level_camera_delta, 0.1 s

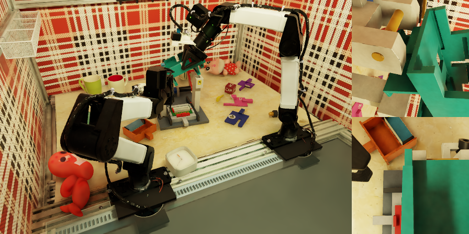R 31 381 890, -59 79 -15, -24 0 97, 7. L -30 427 823, 19 19 96, -5 -98 21, 54. Camera 640, 0 58 82, 100 0 0

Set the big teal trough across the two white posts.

R491504497500499500493 L500500500500500500499
